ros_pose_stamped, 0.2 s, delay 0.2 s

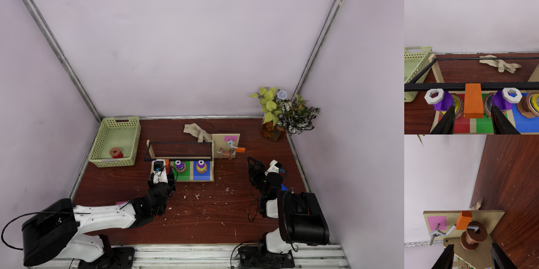R 357 -282 119, 95 24 -21, -17 -18 -97, 43. L 300 92 171, 98 -1 -21, -1 -100 0, 42. Camera -112 -68 900, 63 0 -77, -1 -100 -1
right_pose: {position: {x: 0.3570, y: -0.2824, z: 0.1188}, orientation: {x: -0.646, y: 0.434, z: -0.418, w: 0.469}}
right_gripper: {position: 0.0427}
left_pose: {position: {x: 0.2998, y: 0.0922, z: 0.1713}, orientation: {x: 0.779, y: -0.005, z: 0.627, w: 0.003}}
left_gripper: {position: 0.0424}

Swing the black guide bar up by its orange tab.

right_pose: {position: {x: 0.3723, y: -0.2688, z: 0.1193}, orientation: {x: -0.556, y: 0.506, z: -0.329, w: 0.572}}
right_gripper: {position: 0.0424}
left_pose: {position: {x: 0.3029, y: 0.0905, z: 0.1736}, orientation: {x: 0.779, y: -0.006, z: 0.627, w: 0.002}}
left_gripper: {position: 0.0420}
